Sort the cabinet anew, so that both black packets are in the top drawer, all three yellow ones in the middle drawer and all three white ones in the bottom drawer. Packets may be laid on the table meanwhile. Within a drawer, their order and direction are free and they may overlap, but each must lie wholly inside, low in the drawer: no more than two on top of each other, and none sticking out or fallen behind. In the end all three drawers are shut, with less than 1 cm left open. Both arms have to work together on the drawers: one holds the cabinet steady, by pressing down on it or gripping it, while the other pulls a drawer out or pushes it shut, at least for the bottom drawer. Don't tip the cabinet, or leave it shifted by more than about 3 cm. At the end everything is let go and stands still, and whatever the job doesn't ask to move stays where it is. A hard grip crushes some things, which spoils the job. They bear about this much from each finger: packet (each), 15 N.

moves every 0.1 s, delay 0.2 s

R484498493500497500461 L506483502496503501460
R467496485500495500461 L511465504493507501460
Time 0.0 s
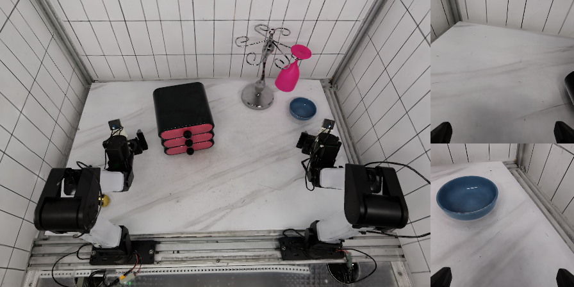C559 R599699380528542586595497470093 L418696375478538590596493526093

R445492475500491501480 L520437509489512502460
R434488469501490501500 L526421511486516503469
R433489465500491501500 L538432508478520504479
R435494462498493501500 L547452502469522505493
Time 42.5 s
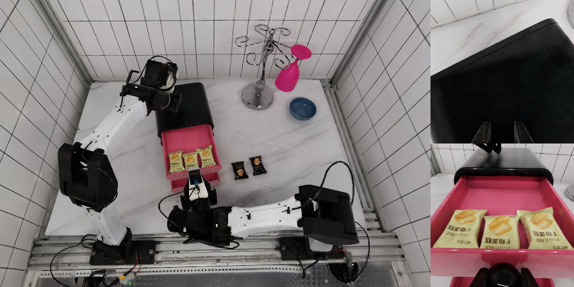C559 R485680328478527594597501523030 L463670395518577561596499473023

R501501500500500499514 L500523494493501502500
R501500500500500499514 L500523494493501502500
R500499501500501500509 L499523494493501503500
R498495501 L499523494493500503500
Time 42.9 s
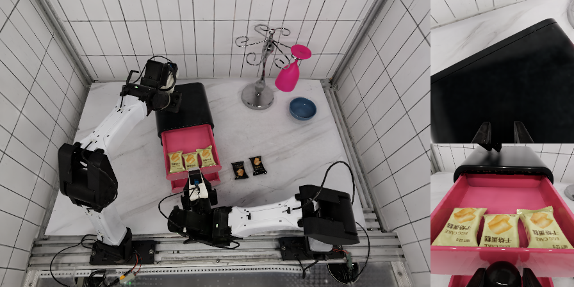C559 R485681328478528593597499523038 L463670395518577561596499473023

R497483499490501501500 L499523494493500503500
R497472497480501500500 L499523494493501502500
R497463501465502497500 L500523494493501502500
R503464506454502493500 L500523494493501502500
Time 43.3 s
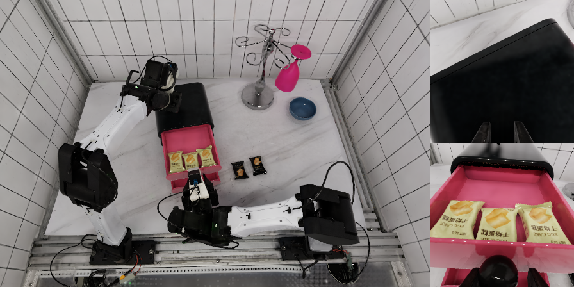C559 R485680327478533592597497524043 L463670395518577561596499473023

R510484515451501488500 L499523494493500503500
R512508516450497482500 L499523494493500503500
R510536511455493478500 L499523494493500503500
R505543507459490479500 L499523494493501502500
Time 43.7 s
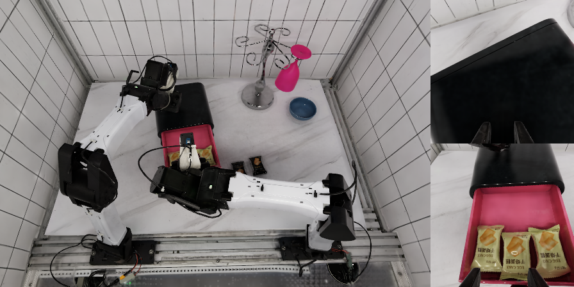C559 R480659335477567571597511521043 L463670395518577561596499473023

R505536501469490484500 L500523494493501502500
R503523500476491489500 L500523494493501502500
R503514496485494493500 L499523494493501502500
R501509497491496496500 L499523494493500503500
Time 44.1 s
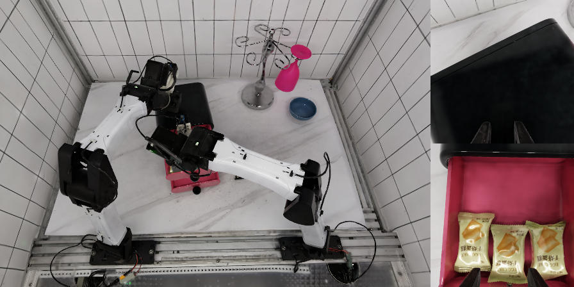C559 R481668339487589544597502525043 L463670395518577561596499473023

R502509498495497496500 L499523494493500503500
R501508501497498497500 L499523494493500503500
R499507503 L499523494493501502500
R499506504 L500523494493501502500
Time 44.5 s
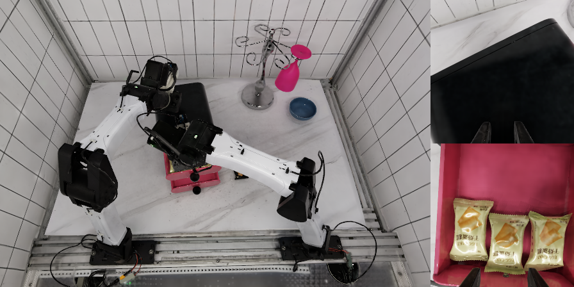C559 R481669337488592538596501528043 L463670395518577561596499473023

R499506505 L500523494493501502500
R499504504 L499523494493501502500
R499502503 L499523494493500503500
L499523494493500503500
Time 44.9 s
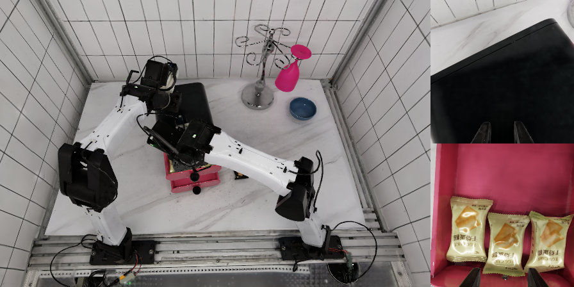C559 R481670338489593536596500529043 L463670395518577561596499473023

L499523494493500503500
L499523494493501502500
R499502501 L500523494493501502500
R499505502500501501500 L500523494493501502500
R500506502 L499523494493501503500
R500508503 L499523494493500503500
R500509503500502500500 L499523494493500503500
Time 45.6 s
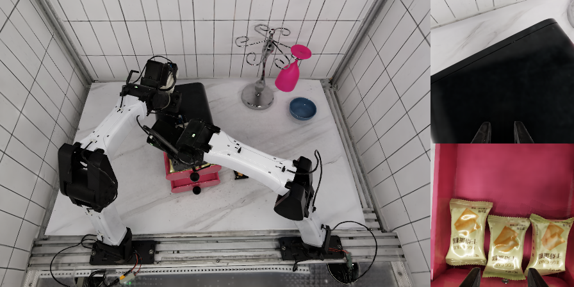C559 R481671338489593536596500529043 L463670395518577561596499473023

R500507503 L499523494493501502500
R500508503 L499523494493501502500
R500511503 L499523494493501502500
R500510503 L499523494493500503500
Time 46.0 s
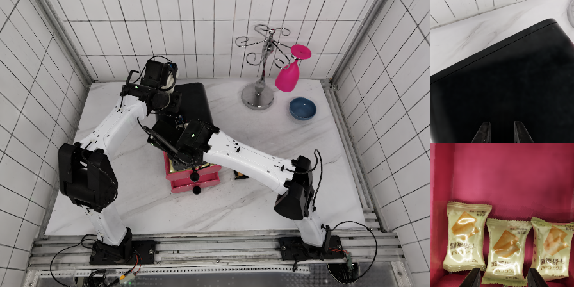C559 R481673339489593536596500528043 L463670395518577561596499473023

R500509503500502501500 L499523494493500503500
R500510503 L499523494493501503500
R500509503 L499523494493501502500
R500508503501502501500 L500523494493501502500
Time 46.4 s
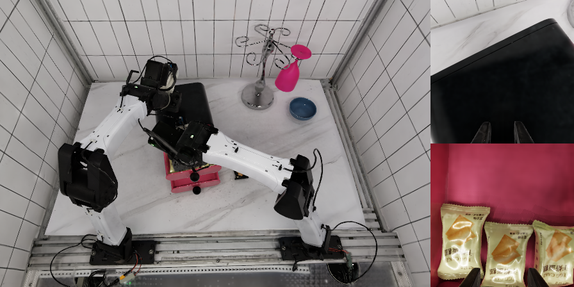C559 R481675340490593536596500528043 L463670395518577561596499473023

R500508503 L499523494493501502500
R500508502 L499523494493500503500
R501507502501503501500 L499523494493500503500
R501507503501503501500 L499523494493501503500
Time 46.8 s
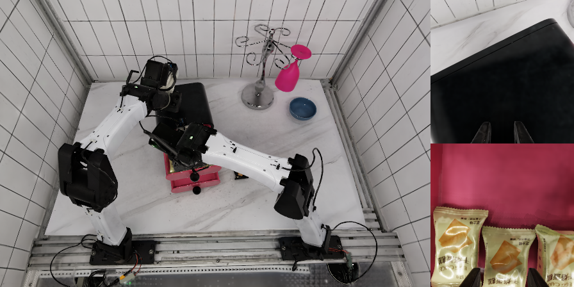C559 R481679340491593536596499527043 L463670395518577561596499473023

R501506503 L499523494493501502500
R502508503 L500523494493501502500
R501509503 L499523494493501502500
R502509502 L499523494493500503500
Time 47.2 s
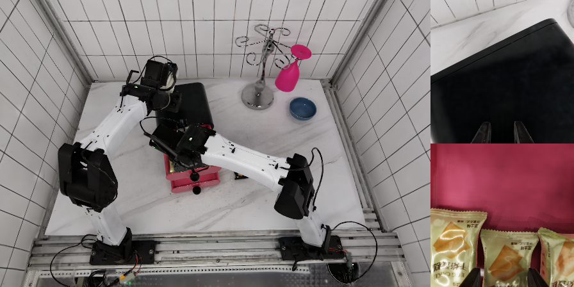C559 R480680341490593536596500527043 L463670395518577561596499473023

R501508502 L499523494493500503500
R501509502 L499523494493500503500
R501507502 L499523494493501502500
R501505501 L500523494493501502500
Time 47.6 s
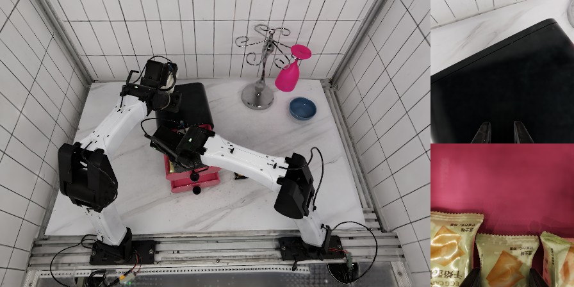C559 R480683341491593536596499526043 L463670395518577561596499473023

R500502500 L500523494493501502500
L499523494493501503500
L499523494493500503500
L499523494493500503500
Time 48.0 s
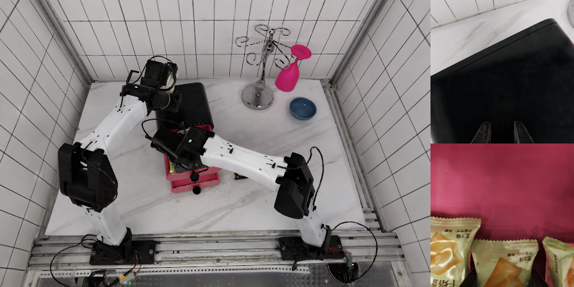C559 R480684342491593536597499526043 L463670395518577561596499473023

R500500500500500500500 L499523494493501502500
L500523494493501502500
L500523494493501502500
L499523494493500503500
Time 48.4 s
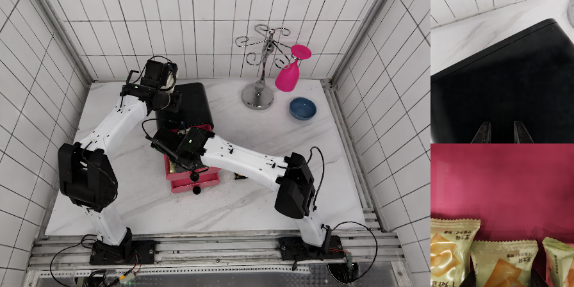C559 R480684342491593537597500525043 L463670395518577561596499473023

R500500500500500500495 L499523494493500503500
R500500500500500500495 L499523494493501503500
L499523494493501502500
L500523494493501502500
L499523494493501502500
L499523494493500503500
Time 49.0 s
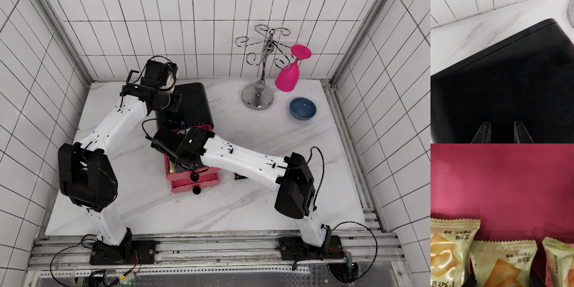C559 R480684342491593537597500525040 L463670395518577561596499473023

L499523494493500503500
L499523494493500503500
L499523494493501502500
L500523494493501502500
L500523494493501502500
L499523494493501503500
L499523494493500503500
L499523494493500503500
R500482500 L499523494493501502500
R500464500 L500523494493501502500
R512446504 L500523494493501502500
R527441506 L499523494493500503500
R558466512498501495500 L499523494493500503500
R579485517497502495500 L499523494493501503500
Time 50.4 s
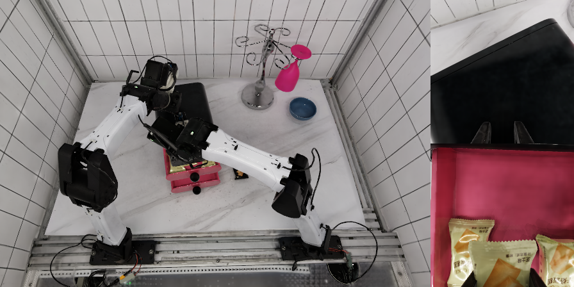C559 R479672343487591539597504525040 L463670395518577561596499473023

R590496520498501496500 L499523494493501502500
R583491523501500501500 L500523494493501502500
R560504532504498505500 L499523494493501502500
R543522538505496505500 L499523494493500503500
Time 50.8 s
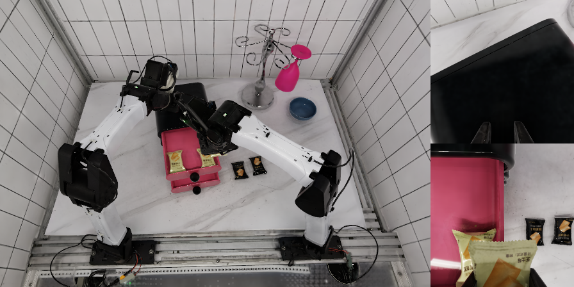C559 R509669351497594534598497518040 L463670395518577561596499473023

R518546543506495504500 L499523494493500503500
R498559547507494504500 L499523494493500503500
R485561550508494505500 L499523494493501502500
R480563553508494506500 L500523494493501502500
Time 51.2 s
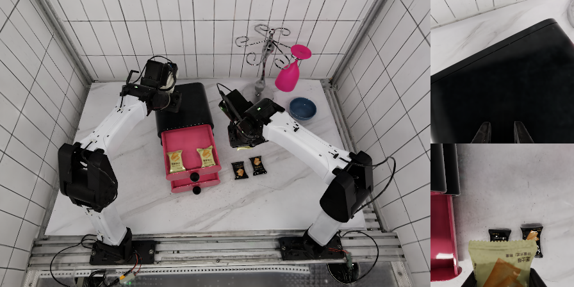C559 R524682362497594534599497516040 L463670395518577561596499473023

R484560547507496506500 L500523494493501502500
R488554541507497505500 L499523494493501502500
R489543527505498504500 L499523494493500503500
R490536517503498504500 L499523494493500503500
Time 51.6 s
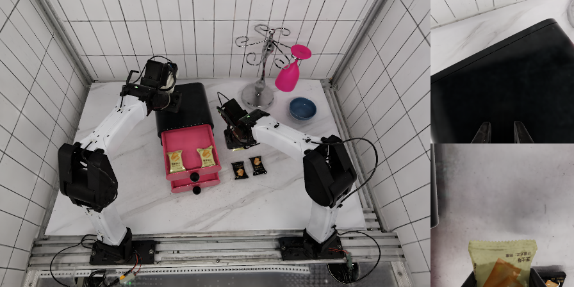C559 R521702372495593535598498520040 L463670395518577561596499473023

R493526509502498503500 L499523494493500503500
R495520505501498503500 L499523494493501502500
R497512505 L500523494493501502500
R498507504 L500523494493501502500
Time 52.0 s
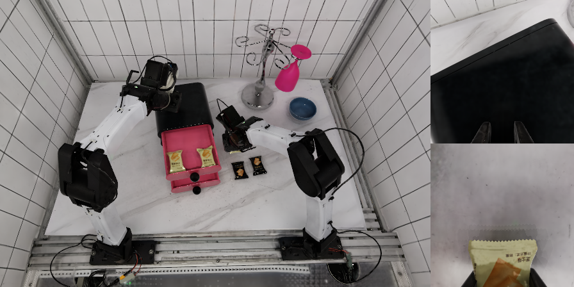C559 R519714376493593536598499521040 L463670395518577561596499473023

R499505504 L499523494493500503500
R499505503 L499523494493500503500
R500505502 L499523494493501503500
R500505501 L500523494493501502500
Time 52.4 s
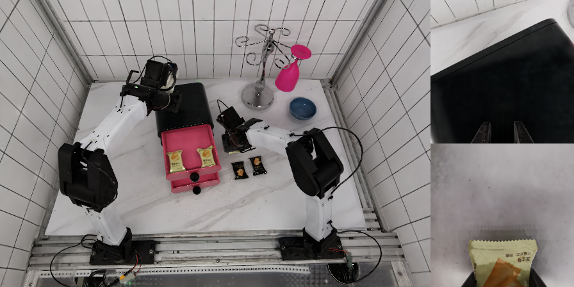C559 R518715376491592537598501521040 L463670395518577561596499473023

R501505501 L500523494493501502500
R501503500 L499523494493501502500
L499523494493501502500
L499523494493500503500
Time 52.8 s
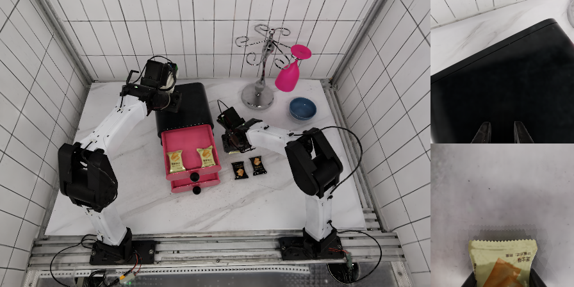C559 R518716377491593537598501522040 L463670395518577561596499473023

L499523494493500503500
R500500500500500500513 L499523494493500503500
R500500500500500500513 L499523494493501502500
R500499500500501500508 L500523494493501502500
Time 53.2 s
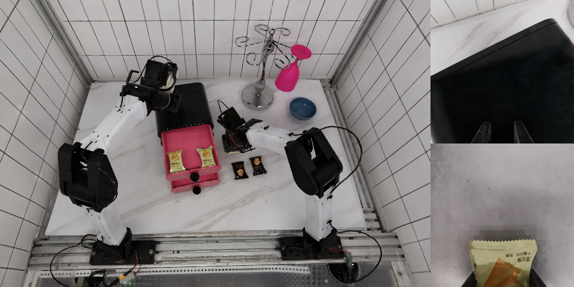C559 R518716377491592537598501522042 L463670395518577561596499473023

L500523494493501502500
R500484498 L499523494493500503500
R500468497 L499523494493500503500
R500445487 L499523494493501502500
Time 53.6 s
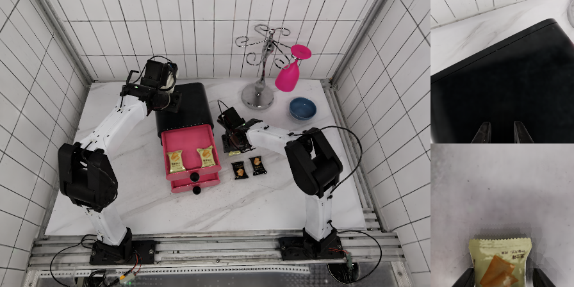C559 R518716377491593537598501522052 L463670395518577561596499473023

R499422481 L500523494493501502500
R500407472503501502500 L499523494493501502500
R499405465503500501500 L499523494493500503500
R501413458 L499523494493500503500
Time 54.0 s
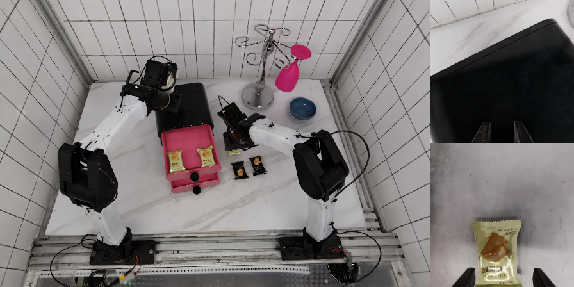C559 R519701373491593536598501522052 L463670395518577561596499473023

R504422454 L499523494493500503500
R490436453498501499500 L499523494493501502500
R475446453498501500500 L500523494493501502500
R455466456498501502500 L500523494493501502500
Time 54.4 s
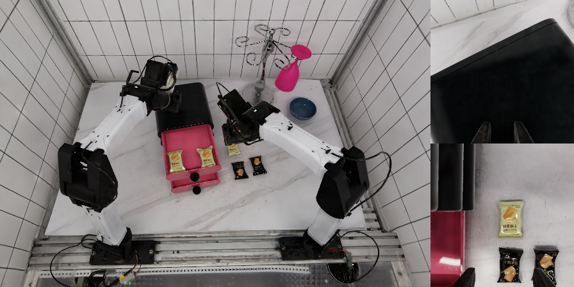C559 R516679364488592538597503524052 L463670395518577561596499473023

R444483462497501503500 L499523494493500502500
R440500470497502503500 L499523494493500503500
R440506475497503502500 L499523494493500503500
R447501479498503503500 L499523494493501502500
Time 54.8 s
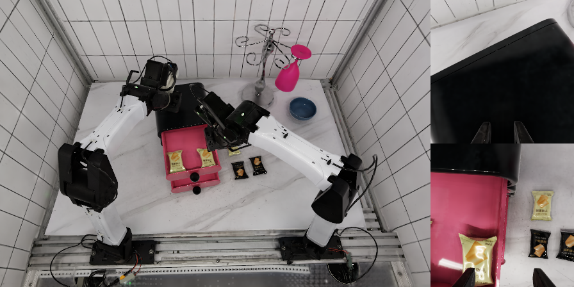C559 R497669349482592535595508529052 L463670395518577561596499473023

R451494483500503505500 L500523494493501502500
R462492486501503504500 L500523494493501502500
R469493487501503503500 L499523494493500503500
R479495490501503502500 L499523494493500503500
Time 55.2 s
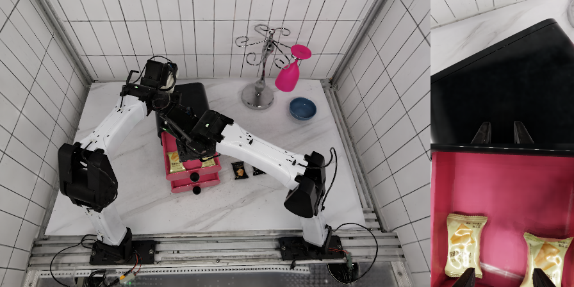C559 R481671344478592532595512529052 L463670395518577561596499473023

R486496491 L499523494493500503500
R494495495 L499523494493501502500
R498494497 L500523494493501502500
R501494498 L500523494493501502500
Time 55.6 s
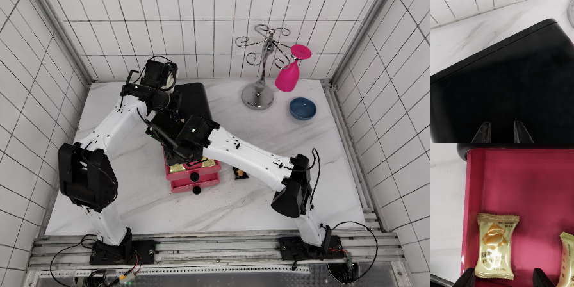C559 R472671340476592532595515528052 L463670395518577561596499473023

R501494497 L499523494493501502500
R501494498 L499523494493500503500
R501494498 L499523494493500503500
R500495498 L499523494493500503500
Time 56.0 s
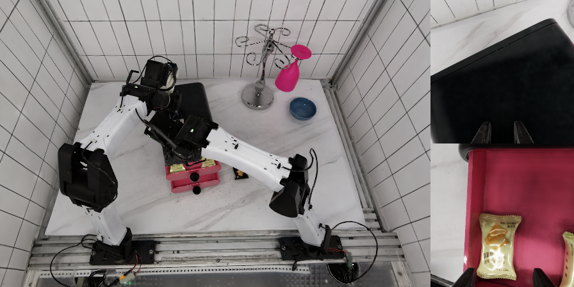C559 R472671340476592532595515527052 L463670395518577561596499473023

R500497498 L499523494493501502500
R500498499 L500523494493501502500
L500523494493501502500
L499523494493501502500
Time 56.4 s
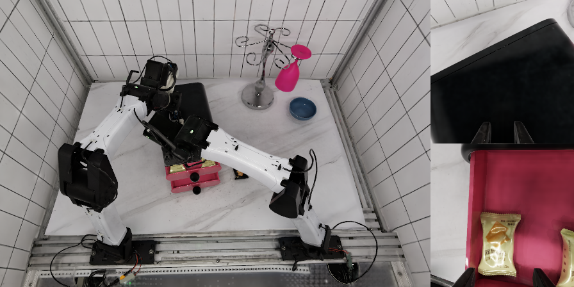C559 R472670340477591533595514527052 L463670395518577561596499473023

L499523494493500503500
L499523494493500503500
L499523494493500503500
R500503501 L499523494493501502500
R499506502 L500523494493501502500
R499508503 L500523494493501502500
R499511504 L499523494493501502500
R500512505 L499523494493500503500
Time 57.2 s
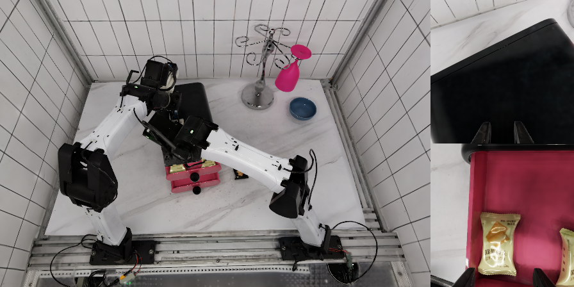C559 R472670340477591534595514527052 L463670395518577561596499473023

R500511505 L499523494493500503500
R499509505 L499523494493500503500
R499508505 L499523494493501502500
R499507505 L500523494493501502500
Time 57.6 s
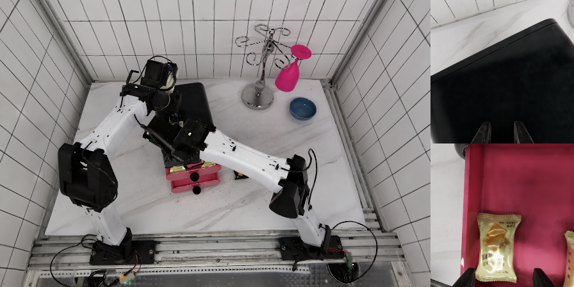C559 R472673340478592533596513526052 L463670395518577561596499473023

R500508505 L500523494493501502500
R500507506 L499523494493501502500
R501507506 L499523494493500503500
R500505507 L499523494493500503500
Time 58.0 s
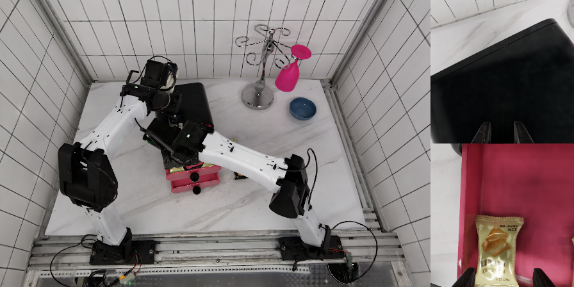C559 R472677340479592533596513526052 L463670395518577561596499473023

R500506508 L499523494493500503500
R500505507 L499523494493501502500
R499507506 L500523494493501502500
R498507505 L500523494493501502500
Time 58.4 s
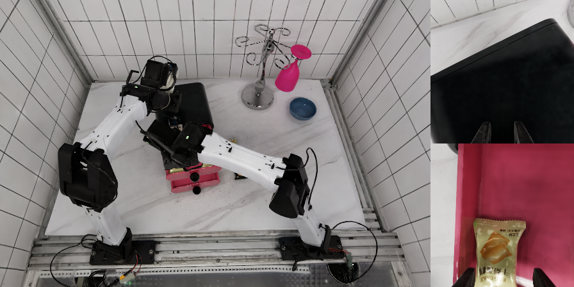C559 R471678341478592534596513526052 L463670395518577561596499473023

R497507505 L499523494493501502500
R497510504 L499523494493500503500
R497513503 L499523494493500503500
R497514503 L499523494493501503500
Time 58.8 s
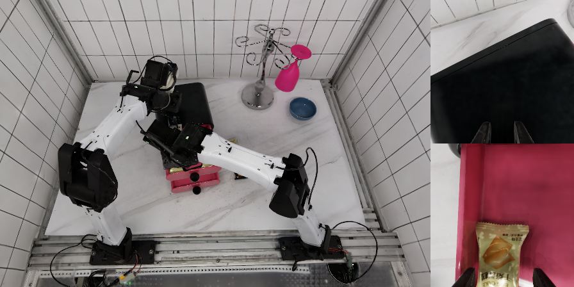C559 R470678342477591534595514526052 L463670395518577561596499473023

R500515503500501497500 L499523494493501502500
R503515503501503494500 L500523494493501502500
R507513504502504492500 L499523494493501502500
R509509504503505492500 L499523494493500503500
